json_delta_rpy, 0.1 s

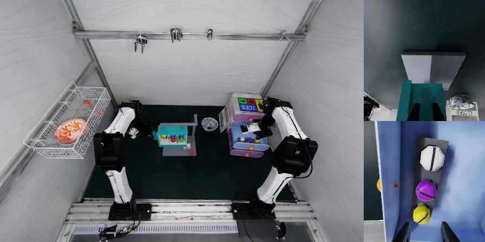R 353 -380 169, 4 -1 -100, 100 2 4, 36. L 365 227 144, -2 -42 -91, 100 0 -2, 10. Camera -125 64 865, 64 -2 -76, -1 -100 1

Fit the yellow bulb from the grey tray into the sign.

{"right": {"position": {"x": -0.3, "y": -3.0, "z": -0.6}, "rotation": {"roll": 0.0, "pitch": 0.0, "yaw": 0.2}}, "left": {"grip": 0.00}}
